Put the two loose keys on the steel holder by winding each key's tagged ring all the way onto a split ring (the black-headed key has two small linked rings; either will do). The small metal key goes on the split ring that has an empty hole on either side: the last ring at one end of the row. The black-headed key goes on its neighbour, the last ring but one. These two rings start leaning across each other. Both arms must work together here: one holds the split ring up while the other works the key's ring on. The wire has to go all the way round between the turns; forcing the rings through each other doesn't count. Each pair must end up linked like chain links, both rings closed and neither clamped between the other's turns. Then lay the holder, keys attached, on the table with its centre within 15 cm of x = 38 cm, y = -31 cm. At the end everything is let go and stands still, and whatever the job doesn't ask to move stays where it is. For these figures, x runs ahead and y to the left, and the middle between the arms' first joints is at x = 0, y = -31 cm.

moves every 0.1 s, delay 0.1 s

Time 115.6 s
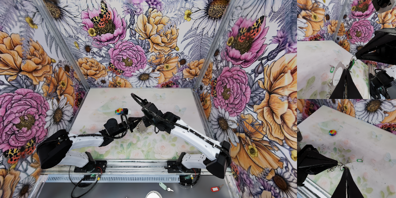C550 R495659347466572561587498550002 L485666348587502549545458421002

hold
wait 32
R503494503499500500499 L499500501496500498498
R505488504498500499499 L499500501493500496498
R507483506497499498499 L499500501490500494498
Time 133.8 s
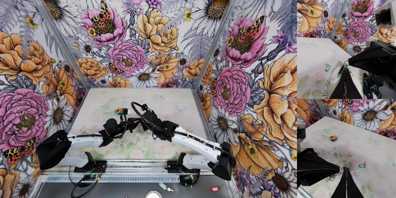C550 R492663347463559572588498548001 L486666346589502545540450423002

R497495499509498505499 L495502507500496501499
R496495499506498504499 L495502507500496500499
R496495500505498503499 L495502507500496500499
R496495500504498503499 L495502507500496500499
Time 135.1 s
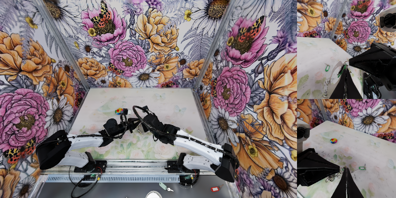C550 R492663347461553575588497548001 L486666345589502545540450423002

R496495500503499503499 L495502507499496500499
R496495500500499501499 L495502507500496500499
R497496501496499499499 L496502507500496500499
R497495501493499498499 L495502507499496500499
R497496501491499496499 L495503507499496501499
R497498501489499496499 L496504507499496501499
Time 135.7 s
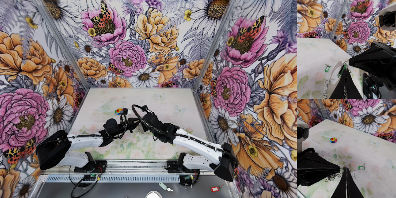C550 R492662347462556574588496548001 L486665346589501545540450423002

R498499500488499496499 L496505507499496501499
R498500500488499496499 L496505506499496501499
R499500499487499496499 L496506506498497502499
R500502499487499496499 L496507506498497502499
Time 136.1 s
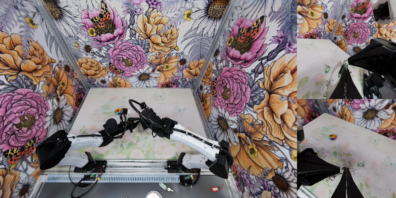C550 R492661348466565568587495548001 L486665346589500546540450423002

R500503498487499495499 L496507506498497502499
R501503497490499497499 L496508505498497502499
R501504497492499498499 L496508505498497502499
R501504497494499500499 L496508505498497502499
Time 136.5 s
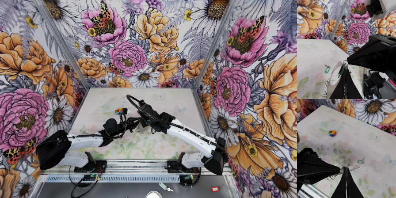C550 R492661348468572562587496549001 L486664346589500546540450423002

R501503497495499500499 L496508505498497502499
R501503497496499499499 L496508505498497502499
R501504497496500499499 L496508505498497502499
R501504497496500499499 L496508505498497502499
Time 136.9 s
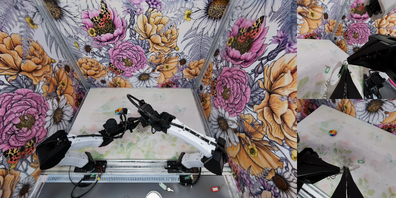C550 R492661348468572562587497549001 L486664346589500546540450423002

R501504497496500499499 L496508505498497502499
R501504497496499499499 L496508505498497502499
R501504497496499499499 L496508505498497502499
R501504497496499499499 L496508505498497502499
R501504497496499499499 L496508505498497502499
R501504497496499499499 L496508505498497502499
R501504497496499499499 L496508505494497500499
R501503497496499499499 L496509505490497498499
R502503497496499499499 L496509505486497495499
R502503497496499499499 L496509505483497494499
R502503497496499499499 L496509505482497493499
R502503498496499499499 L496510505481497493499
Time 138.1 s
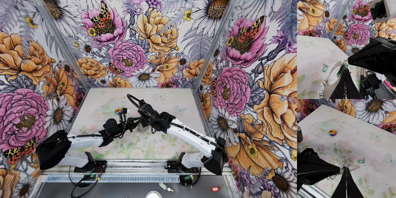C550 R492661348468572561587497549001 L486664346589500546537442427002

R502503498496499499499 L496510505481497493499
R502502498497499499499 L496510505481497493499
R502502498497499499499 L496510505485497495499
R502502498 L496510505489497497499
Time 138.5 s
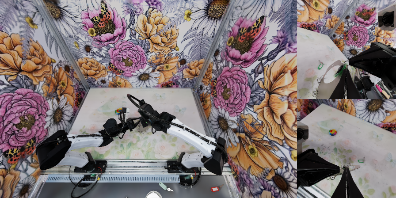C550 R492661348468573561587497549001 L486664346589500546532430437002

R501501499 L496510505493497499499
R501501499 L496510505495497500499
R501501499 L496509505496497501499
R501501499 L496510505496497501499
